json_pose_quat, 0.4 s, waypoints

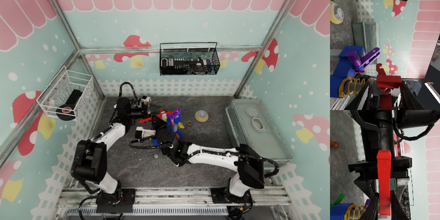R 303 98 296, 93 36 -5, 10 -11 99, 17. L 355 75 290, 12 -99 -1, 1 0 100, 44. Camera -115 47 883, 63 -1 -78, -1 -100 0
{"right": {"position": [0.303, 0.098, 0.296], "rotation": [0.350, 0.450, 0.570, 0.592], "gripper": 0.017}, "left": {"position": [0.355, 0.075, 0.290], "rotation": [0.704, 0.708, 0.046, 0.036], "gripper": 0.044}}

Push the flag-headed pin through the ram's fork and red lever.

{"right": {"rotation": [0.349, 0.450, 0.570, 0.592], "gripper": 0.004}, "left": {"position": [0.357, 0.078, 0.283], "rotation": [0.645, 0.759, 0.088, 0.018]}}
